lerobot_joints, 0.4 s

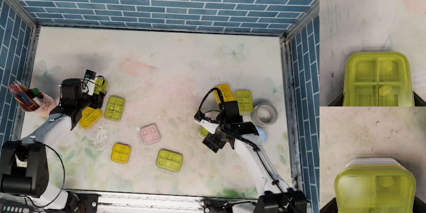R joints 10 94 56 -46 -7 -47, 288 -235 37, 8 14 -99, 83 -55 -1, 88. L joints -2 110 55 4 10 10, 450 257 14, 61 -19 -77, -29 -96 1, 71. Camera 174 -27 948, 23 1 -97, 5 -100 0
{"right_j1.pos": 9.8, "right_j2.pos": 94.1, "right_j3.pos": 56.3, "right_j4.pos": -46.0, "right_j5.pos": -6.8, "right_j6.pos": -46.5, "right_grip.pos": 95, "left_j1.pos": -2.0, "left_j2.pos": 109.9, "left_j3.pos": 55.4, "left_j4.pos": 3.6, "left_j5.pos": 9.9, "left_j6.pos": 10.1, "left_grip.pos": 76}

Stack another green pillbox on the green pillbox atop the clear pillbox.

{"right_j1.pos": 9.7, "right_j2.pos": 91.0, "right_j3.pos": 63.1, "right_j4.pos": -56.8, "right_j5.pos": -6.6, "right_j6.pos": -45.7, "right_grip.pos": 96, "left_j1.pos": -2.3, "left_j2.pos": 105.0, "left_j3.pos": 58.4, "left_j4.pos": -7.8, "left_j5.pos": 10.0, "left_j6.pos": 10.5, "left_grip.pos": 73}
